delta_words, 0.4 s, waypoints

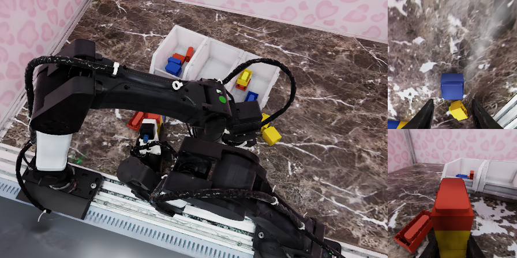R -102 667 325, 3 13 99, 100 0 -3, 31. L 34 664 249, -1 100 0, 11 0 -99, 46. Camera 714, 0 90 43, 100 -1 0

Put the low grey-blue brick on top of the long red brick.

R right 0 tipaway 0 close 10 L right 3 down 32 tipright 1 close 1
